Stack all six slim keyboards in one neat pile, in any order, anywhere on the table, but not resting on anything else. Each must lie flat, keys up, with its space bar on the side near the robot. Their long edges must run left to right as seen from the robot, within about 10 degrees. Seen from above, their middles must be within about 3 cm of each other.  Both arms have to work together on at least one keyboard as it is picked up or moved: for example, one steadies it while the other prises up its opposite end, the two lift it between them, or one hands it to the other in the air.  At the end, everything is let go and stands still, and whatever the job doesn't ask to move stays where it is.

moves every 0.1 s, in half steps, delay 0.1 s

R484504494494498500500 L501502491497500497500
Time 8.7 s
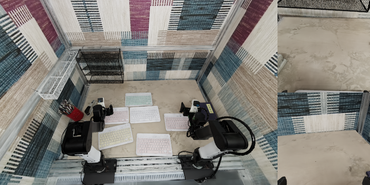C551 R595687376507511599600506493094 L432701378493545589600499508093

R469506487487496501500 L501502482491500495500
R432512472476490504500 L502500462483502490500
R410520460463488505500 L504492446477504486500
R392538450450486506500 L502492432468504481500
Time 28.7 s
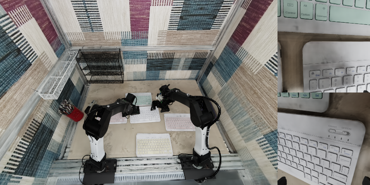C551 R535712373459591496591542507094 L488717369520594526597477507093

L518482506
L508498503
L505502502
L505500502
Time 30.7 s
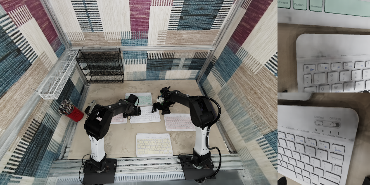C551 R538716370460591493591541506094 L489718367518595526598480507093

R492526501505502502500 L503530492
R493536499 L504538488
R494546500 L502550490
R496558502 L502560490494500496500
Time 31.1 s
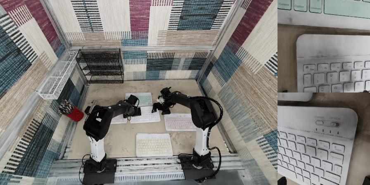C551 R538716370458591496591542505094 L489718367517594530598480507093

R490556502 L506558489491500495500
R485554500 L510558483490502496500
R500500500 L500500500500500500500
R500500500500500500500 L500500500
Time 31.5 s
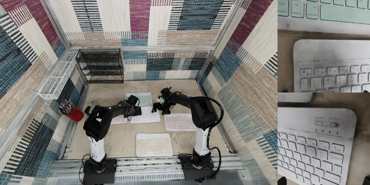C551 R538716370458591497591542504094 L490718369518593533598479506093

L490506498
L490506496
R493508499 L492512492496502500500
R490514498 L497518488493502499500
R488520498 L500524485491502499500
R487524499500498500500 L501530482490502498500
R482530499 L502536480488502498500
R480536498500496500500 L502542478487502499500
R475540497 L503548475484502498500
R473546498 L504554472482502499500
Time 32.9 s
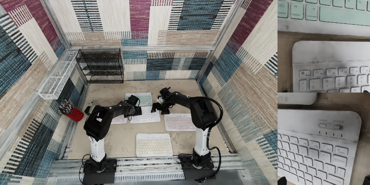C551 R536716371459591498591541505094 L491718369517593534598480507093

R453524491 L534532473481504497500
R452518490 L540526470482504494500
R452508488494498502500 L542514472482504492500
R450498488495498504500 L549502471482504492500
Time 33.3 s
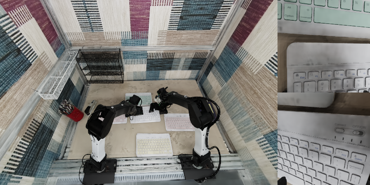C551 R532716371461592499592539506094 L493718370514593533598482508093

R447488487496498506500 L550492470483506490500
R444478486495496509500 L555482471486506486500
R447462487495496513500 L553468476489508485500
R448448494498496516500 L551454487492508482500
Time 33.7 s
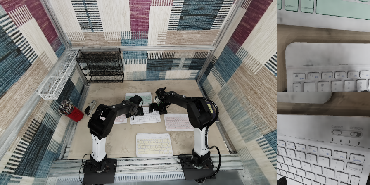C551 R532716370466594497594535505094 L493719367510596528599487510093

R453418487503496518500 L555426481498508479500
R457394475504496520500 L557402476502508478500
R466404440507498521500 L567408442504510479500
R473420414509500522500 L573418420508510477500
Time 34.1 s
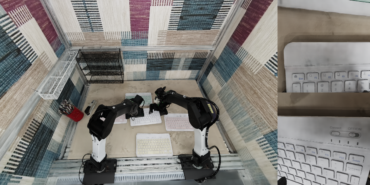C551 R533712366468594493594533503094 L493716362508597522599490510093

R480444389509500522500 L578438396510510476500
R476458386509500522500 L575456384506508478500
R475462398512502523500 L573460389506506478500
R475458409517504525500 L574456398509504475500
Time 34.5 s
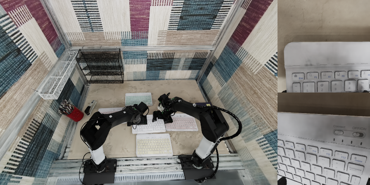C551 R538709344469595490595531502094 L499711343509597521599490505093

R475456413518506527500 L574456398509502475500
R475456413518506527500 L574458398509502475500
R474460422515508526500 L573462405506500474500
R473464429515508526500 L569464411506498474500
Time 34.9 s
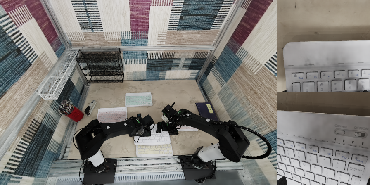C551 R543707324470595492595530501094 L504711324509597522600491500093

R462470455513508527500 L569470437506496474500
R453476476513506527500 L570474460506496472500
R444484506511506526500 L566482488506494472500
R438490522512504528500 L566490503506496472500
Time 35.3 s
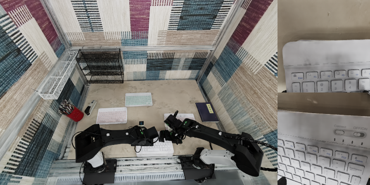C551 R546708311471595494596529500094 L507711312509597523600491499093

R437492531515504531500 L562496509506498472500
R438494532515502531500 L560500510504500472500
R441494531515500531500 L556500509505500470500
R446494531515500531500 L552500511504502472500
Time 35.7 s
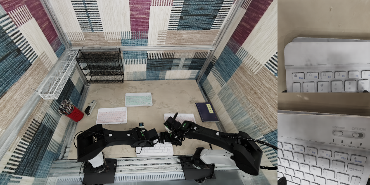C551 R546712311471595494596529498094 L507715311508597523600491501093

R457494531515500531500 L543500510504502472500
R467494531514500529500 L532500510504502472500
R484490530513498527500 L513498510503502475500
R502494530514496524500 L497502508502502478500
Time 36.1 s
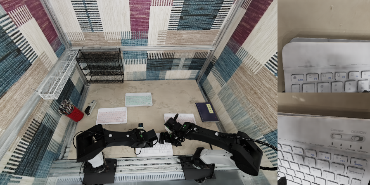C551 R546714311467594494594533496094 L507716311512596525599487501093

R512488528514494518500 L484498509500502485500
R521484524515494511500 L474496506498502490500
R512456514513492510500 L472474505
R510436504508492508500 L477446501
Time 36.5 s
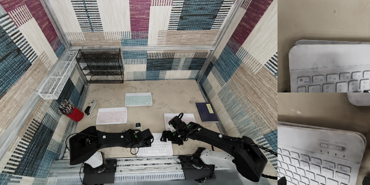C551 R550714314461592498592539497094 L504716312519595525598480502093

R502446499504494505500 L492442501500506496500
R494460502502496506500 L497458503
R496478500 L496480502
R496484500 L496488500
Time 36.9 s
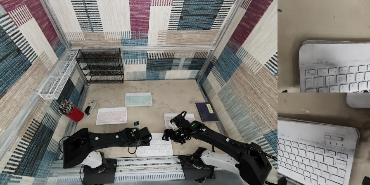C551 R551708314460592499592540499094 L503711312521594525598478501093

R493484505502498506500 L498486501
R490482506505498507500 L501486502
R489482509505498507500 L503486503
R490486508504500505500 L503486503
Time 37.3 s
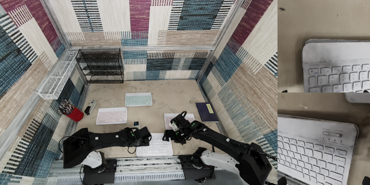C551 R552708314460592498592540499094 L502711312520595524598480500093

R493492505 L503490501
L500494500
hold
hold
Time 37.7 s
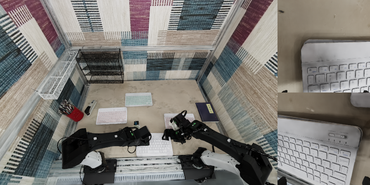C551 R551706314459591499591541500094 L502709312521595524598479499093

hold
R516496513 L521488515501498497500
R530490526 L543476530502498495500
R566490548 L575474555501498491500
R592494559 L592488570498500490500
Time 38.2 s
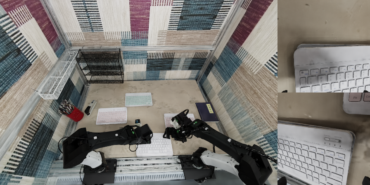C551 R554705318458591501591542497094 L507705315524594526597475500093

R614504565499490498500 L602502579494502490500
R617506562498482501500 L613506583492504486500
R617506562499476503500 L622504586492506482500
R613506563501474502500 L625504587493506479500
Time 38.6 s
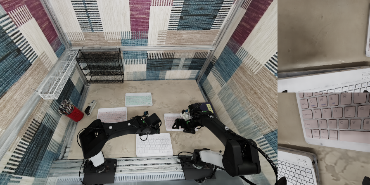C551 R573705333459591505591541490094 L524703329529593524595469502093

R613510563502474504500 L624510585493508479500
R610512562500478504500 L623516583492508482500
R604516558497480503500 L617522577493508483500
R595518551495482504500 L606528568492506486500
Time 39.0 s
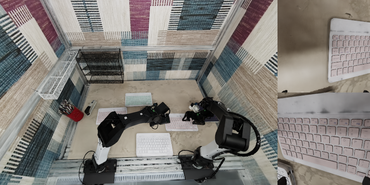C551 R594705349459591505591541494094 L544702345541589522591458501093

R569522530493484503500 L575536545490506491500
R548526510491488504500 L551544529491506495500
R517530489489490505500 L523558508491504499500
R502534480489492505500 L508568499493502503500
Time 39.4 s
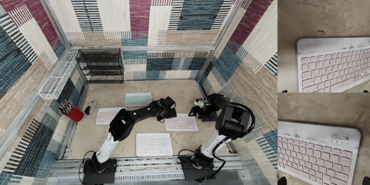C551 R607708358459591506591541499094 L557703355547586520588452500093

R496528476490494502500 L505560496
R495522478490496502500 L506548498
R494522476490498502500 L503544497
R494520476488498503500 L501542497
